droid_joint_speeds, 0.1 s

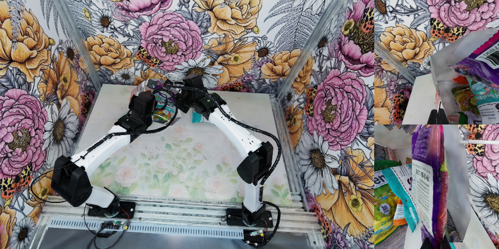R joints 39 111 116 -41 -2 -30, 423 46 305, 61 53 -59, 79 -47 39, 9. L joints -28 81 67 -7 -41 15, 419 198 313, 93 25 -26, 10 -87 -48, 3. Camera -174 -12 980, 56 1 -83, 5 -100 3

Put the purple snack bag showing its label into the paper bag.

[0.00, 0.00, 0.02, -0.01, 0.01, 0.02, 0.66, 0.01, 0.01, 0.01, 0.03, 0.03, -0.03, 1.00]
